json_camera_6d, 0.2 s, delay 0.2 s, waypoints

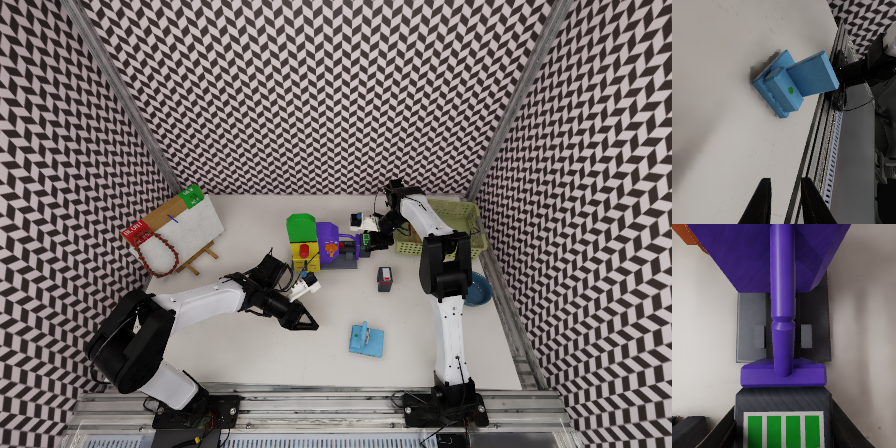R 103 59 983, -52 54 67, -2 -79 62, 54. L -62 267 797, 79 54 29, 33 1 -94, 20. Camera 878, 0 -63 -78
{"right": {"position": [0.103, 0.059, 0.983], "rotation": [-0.854, -0.307, -0.421, -0.021, -0.787, 0.617], "gripper": 0.054}, "left": {"position": [-0.062, 0.267, 0.797], "rotation": [0.515, -0.840, 0.172, 0.333, 0.011, -0.943], "gripper": 0.020}}

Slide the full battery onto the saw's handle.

{"right": {"position": [0.104, 0.069, 0.999], "rotation": [-0.867, -0.319, -0.383, -0.008, -0.759, 0.651], "gripper": 0.049}, "left": {"position": [-0.062, 0.267, 0.797], "rotation": [0.511, -0.842, 0.175, 0.335, 0.008, -0.942], "gripper": 0.020}}
